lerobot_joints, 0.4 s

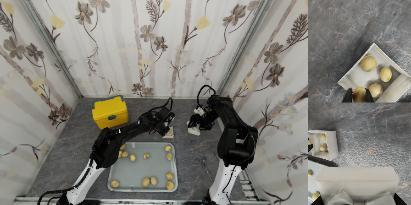R joints -10 118 101 -76 -25 -11, 391 -296 116, 2 43 -90, 0 -90 -43, 72. L joints -46 142 123 -45 0 0, 412 -114 49, 32 -30 -90, -73 -68 -3, 15. Camera -44 -50 803, 68 0 -73, 1 -100 1
{"right_j1.pos": -9.8, "right_j2.pos": 118.1, "right_j3.pos": 100.8, "right_j4.pos": -75.9, "right_j5.pos": -24.9, "right_j6.pos": -10.5, "right_grip.pos": 76, "left_j1.pos": -45.5, "left_j2.pos": 141.8, "left_j3.pos": 123.4, "left_j4.pos": -45.3, "left_j5.pos": -0.1, "left_j6.pos": 0.4, "left_grip.pos": 16}

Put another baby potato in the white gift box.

{"right_j1.pos": -9.8, "right_j2.pos": 118.1, "right_j3.pos": 100.8, "right_j4.pos": -75.9, "right_j5.pos": -24.9, "right_j6.pos": -10.5, "right_grip.pos": 73, "left_j1.pos": -45.2, "left_j2.pos": 142.6, "left_j3.pos": 124.5, "left_j4.pos": -43.1, "left_j5.pos": 1.2, "left_j6.pos": 0.7, "left_grip.pos": 12}
